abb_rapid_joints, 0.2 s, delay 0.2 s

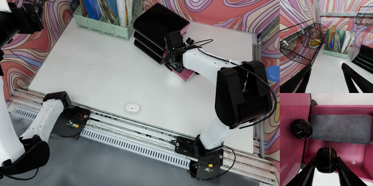R joints 34 104 66 -26 17 51, 371 -113 59, 51 0 -86, -32 -93 -18, 47. L joints 26 35 68 -50 11 3, 198 362 387, 93 23 -27, 24 -97 0, 72. Camera -96 -66 696, 38 10 -92, 28 -96 0
T_ROB_R: MoveAbsJ [34.1,103.9,65.7,-26.2,16.6,51.3], vmax, fine, tool0;
T_ROB_R: g_MoveTo 47.3;
T_ROB_L: MoveAbsJ [25.9,35.1,68.4,-49.7,11.4,3.2], vmax, fine, tool0;
T_ROB_L: g_MoveTo 71.8;

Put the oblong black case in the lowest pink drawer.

T_ROB_R: MoveAbsJ [34.1,107.1,65.0,-21.2,19.2,52.0], vmax, fine, tool0;
T_ROB_R: g_MoveTo 23.1;
T_ROB_L: g_MoveTo 71.7;
